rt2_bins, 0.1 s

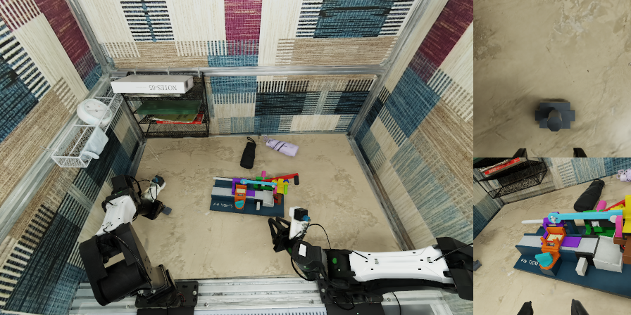R 181 -57 168, 87 43 -26, 30 -86 -42, 29. L 288 380 80, 43 -18 -89, -42 -91 -1, 32. Camera -109 69 863, 63 0 -78, -2 -100 -1

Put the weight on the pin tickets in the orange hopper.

0 128 128 128 128 128 128 172 128 128 128 127 127 129 167
